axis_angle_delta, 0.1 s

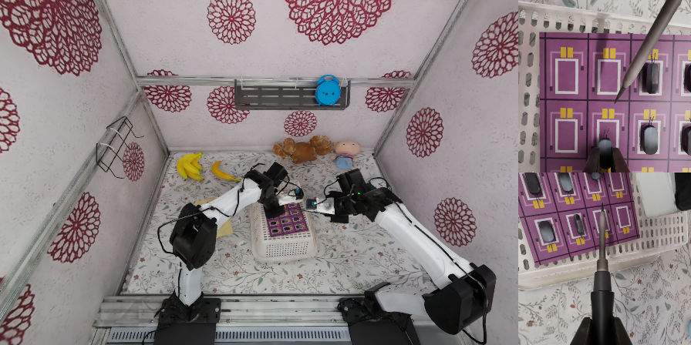R 282 -157 189, 38 33 -87, 92 -5 38, 15. L 308 -3 130, 8 -37 -92, -98 -19 0, 9. Camera -126 81 886, 64 -1 -77, -1 -100 1

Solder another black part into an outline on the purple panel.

right position: -0.2 0.0 -0.4; rotation: -0.60 0.67 0.44 0.7; gripper: 0.0
left position: 0.0 -1.0 0.8; rotation: -0.90 -0.23 -0.37 2.6; gripper: 0.5
